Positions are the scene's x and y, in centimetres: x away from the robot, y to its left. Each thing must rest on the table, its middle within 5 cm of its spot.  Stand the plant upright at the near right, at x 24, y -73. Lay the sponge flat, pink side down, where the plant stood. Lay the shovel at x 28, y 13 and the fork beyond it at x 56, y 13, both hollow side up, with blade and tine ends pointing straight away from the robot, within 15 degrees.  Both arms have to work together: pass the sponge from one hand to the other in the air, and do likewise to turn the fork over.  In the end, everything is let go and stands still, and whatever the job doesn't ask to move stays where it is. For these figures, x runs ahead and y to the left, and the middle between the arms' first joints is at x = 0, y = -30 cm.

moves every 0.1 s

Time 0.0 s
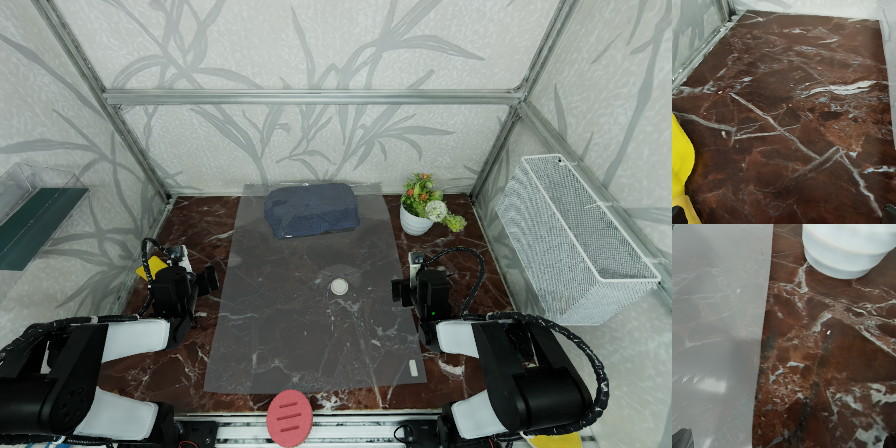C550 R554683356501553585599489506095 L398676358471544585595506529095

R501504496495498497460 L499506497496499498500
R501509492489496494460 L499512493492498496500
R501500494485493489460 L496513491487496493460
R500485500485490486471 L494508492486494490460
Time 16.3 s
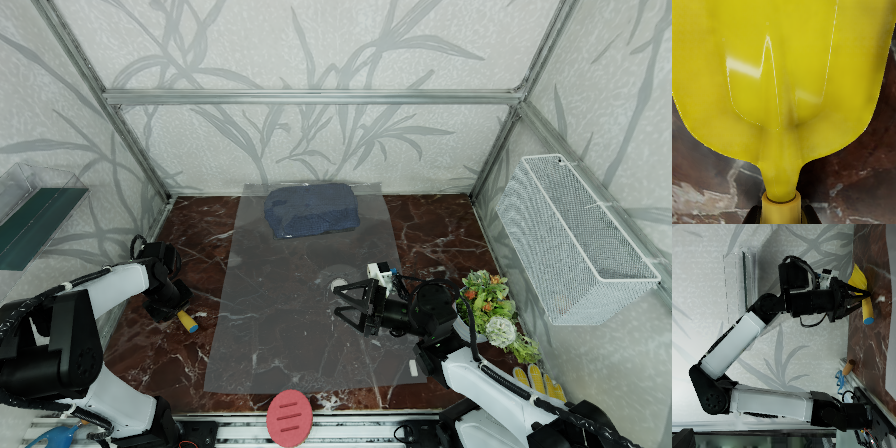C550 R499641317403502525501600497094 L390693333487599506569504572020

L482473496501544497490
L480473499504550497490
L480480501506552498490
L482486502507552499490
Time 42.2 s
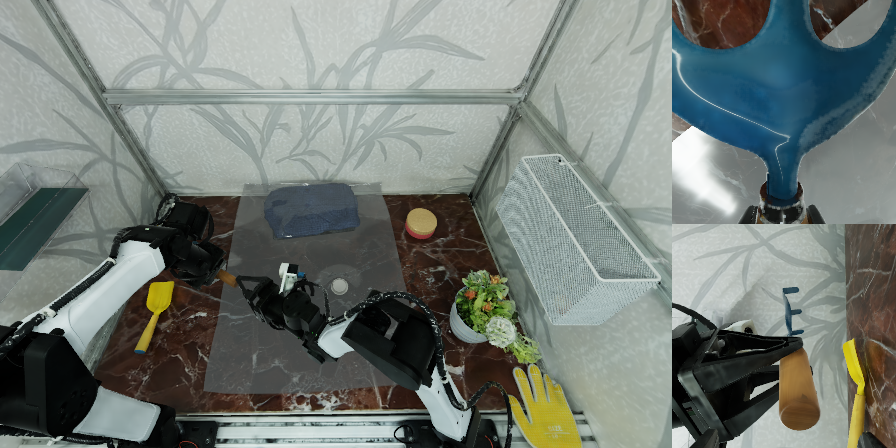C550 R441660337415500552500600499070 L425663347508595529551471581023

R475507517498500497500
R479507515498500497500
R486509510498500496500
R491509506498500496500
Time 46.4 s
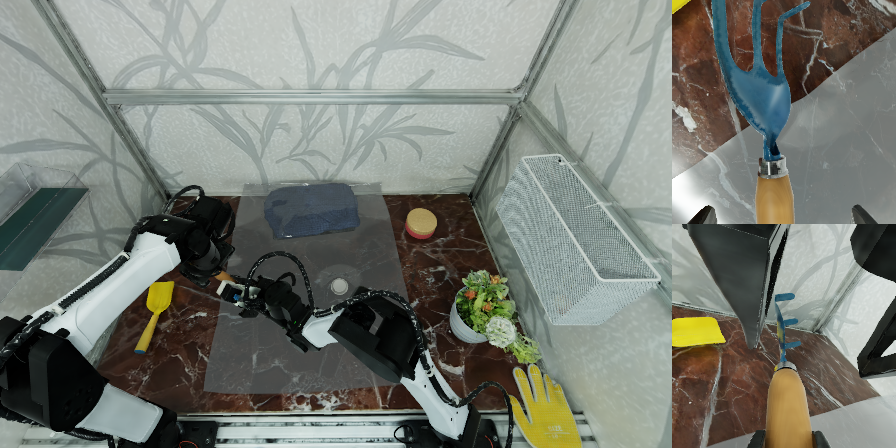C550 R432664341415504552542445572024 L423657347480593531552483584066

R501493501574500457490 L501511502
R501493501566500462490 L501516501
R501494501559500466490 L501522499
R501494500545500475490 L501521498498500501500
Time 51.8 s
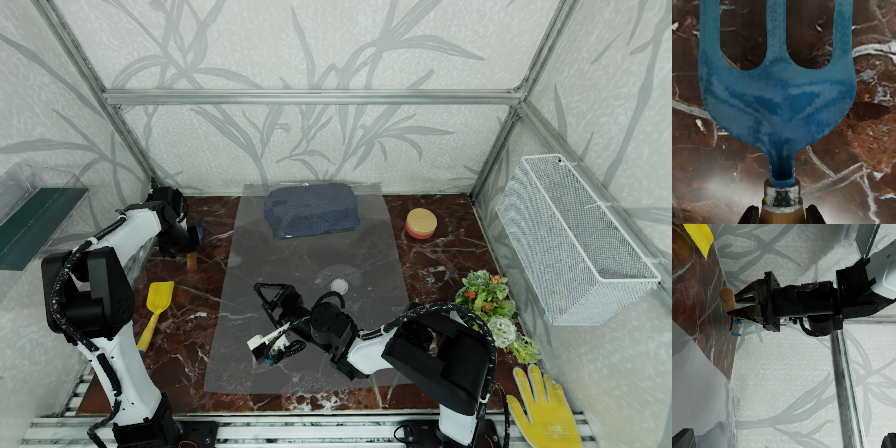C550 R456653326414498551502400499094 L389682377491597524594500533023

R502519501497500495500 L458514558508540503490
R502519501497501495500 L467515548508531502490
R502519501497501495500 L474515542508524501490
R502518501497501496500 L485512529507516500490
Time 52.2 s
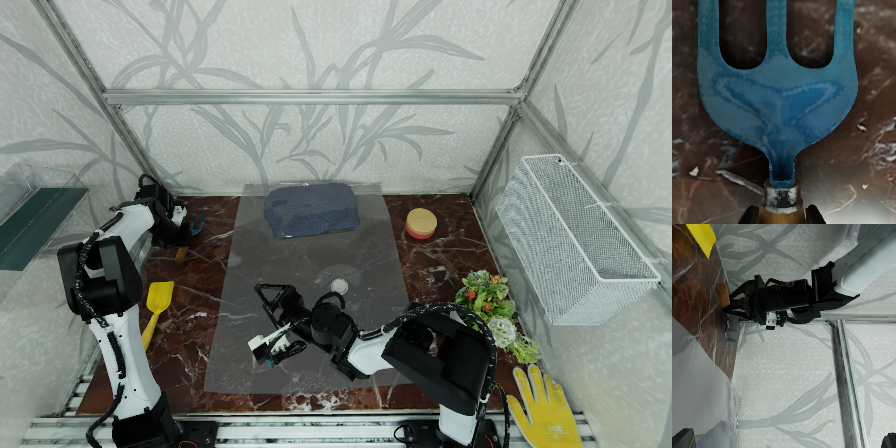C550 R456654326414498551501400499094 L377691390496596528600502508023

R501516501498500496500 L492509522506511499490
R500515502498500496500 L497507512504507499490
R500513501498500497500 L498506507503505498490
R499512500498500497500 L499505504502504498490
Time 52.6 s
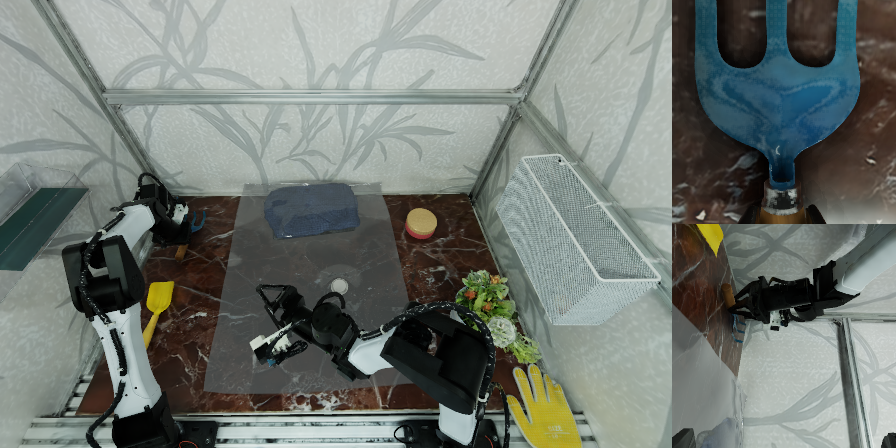C550 R457656326414501552499400501094 L376692393496595531600503503023

R499508500 L499504503501503498490
R499504500 L499503501501503497528
L499502500501503497528
L500494496501503497523
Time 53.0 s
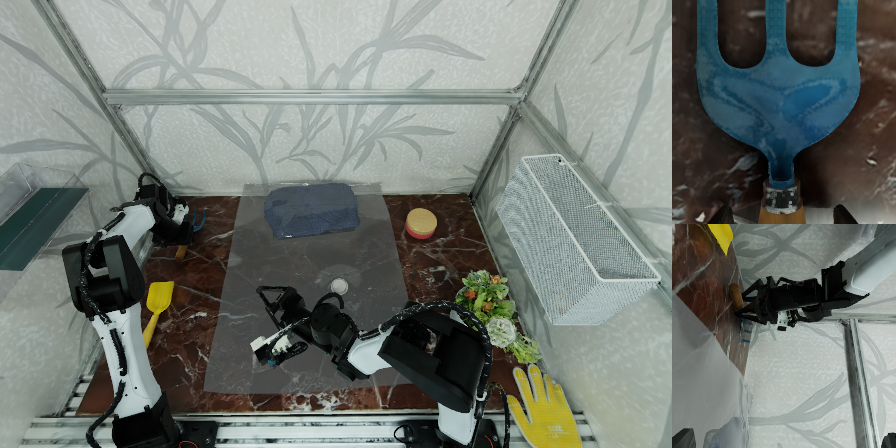C550 R457658326414503552498400502094 L376693393496595531600503502049

L502485491501502497500
L507469479501502497500
L512451471502502497500
L517437466505502498500
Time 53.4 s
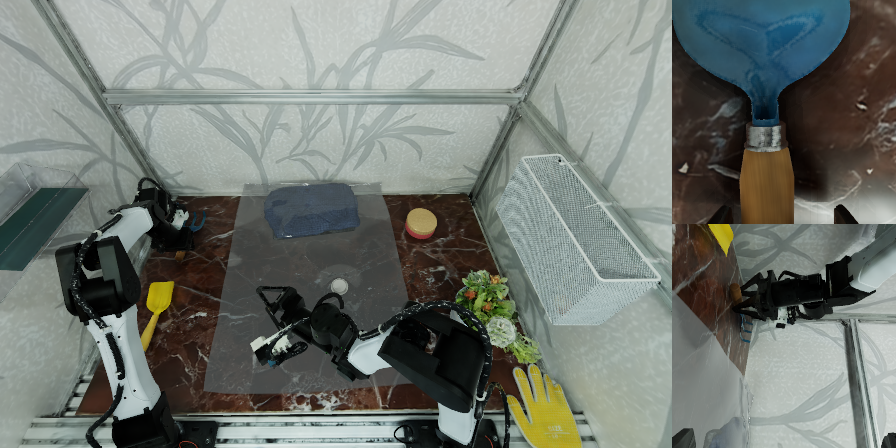C550 R457658326414503552498400502094 L378690385498597526600502502050

L520431469507502499500
L517443476507502499540
L516458483506501498540
L511477490504501498528
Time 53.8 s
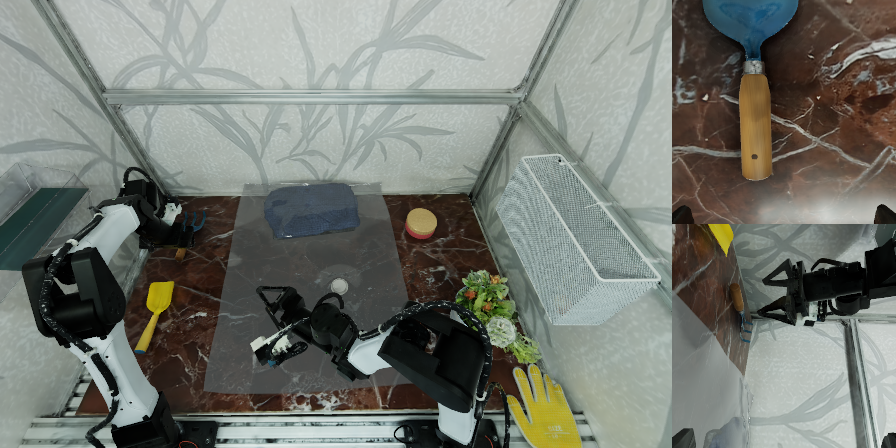C550 R457658326414503552498400502094 L383675377497595530600503501090

L506487493502500498507
L503488498503500498500
L502485501504500498500
L502485502505501498500
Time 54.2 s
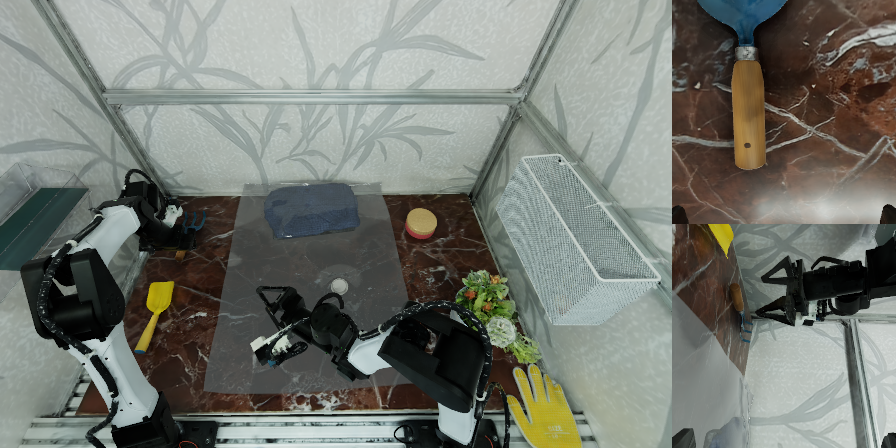C550 R457658326414503552498400502094 L383676376497596529600502501094

L502485502505501498500
L502486502504501498500
L501488502504501499500
L501493502
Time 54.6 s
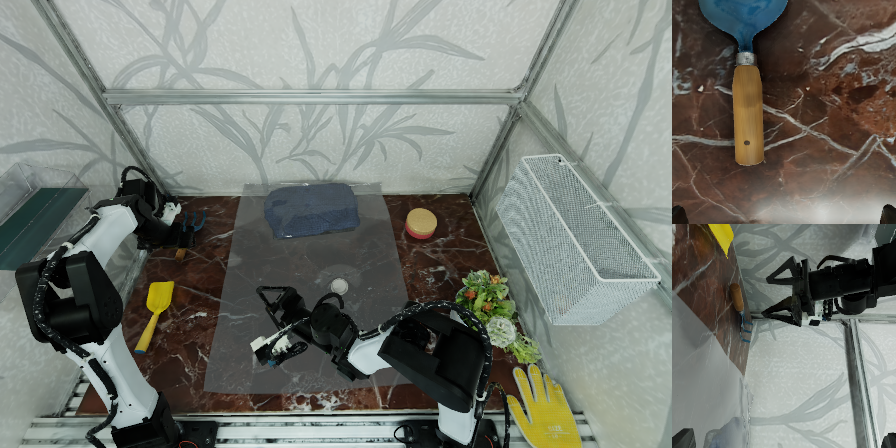C550 R457658326414503552498400502094 L384672376498595531600502501094

L501497501
L500500501
hold
hold
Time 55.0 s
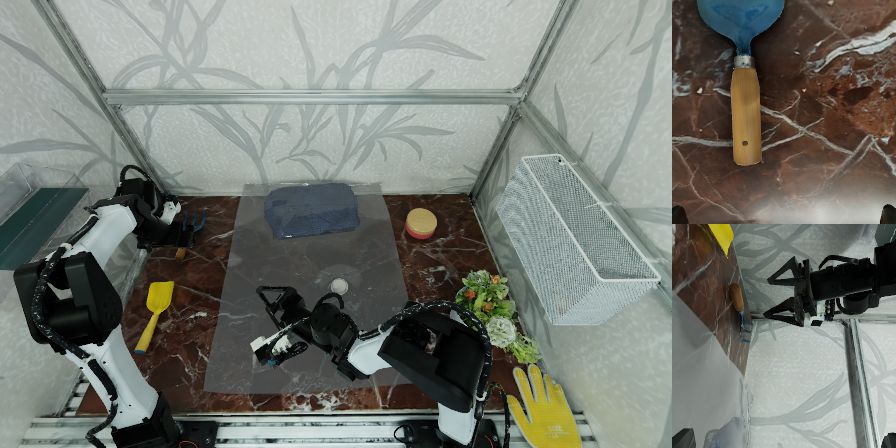C550 R457658326414503552498400502094 L385672376499595532600501501094

hold
hold
hold
hold
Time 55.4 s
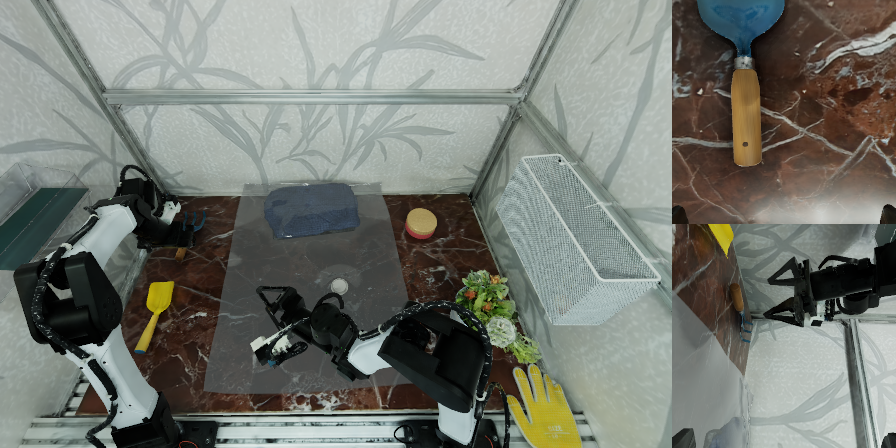C550 R457658326414503552498400502094 L384672376499595532600501501094

hold
hold
hold
hold
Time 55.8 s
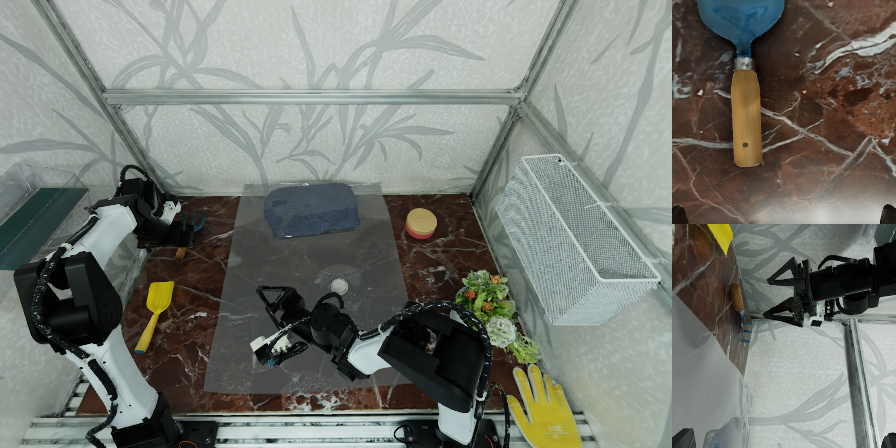C550 R457658326414503552498400502094 L384672376499595533600501500094

hold
hold
hold
hold
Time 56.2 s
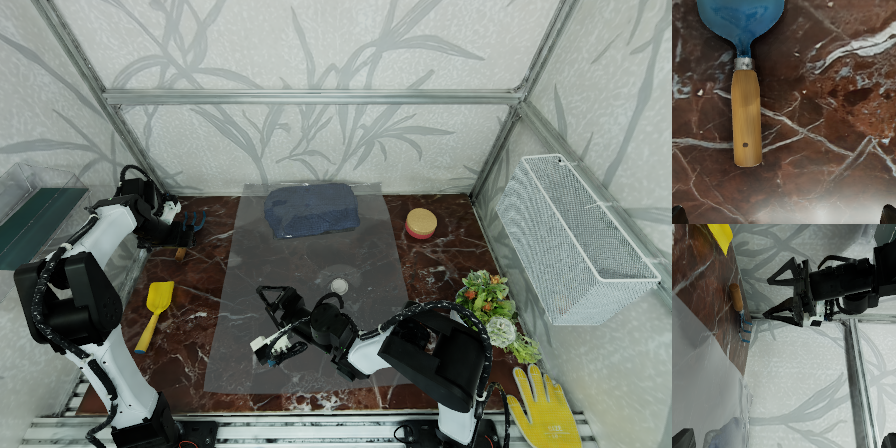C550 R457658326414503552498400502094 L384672376499595533600501500094

done
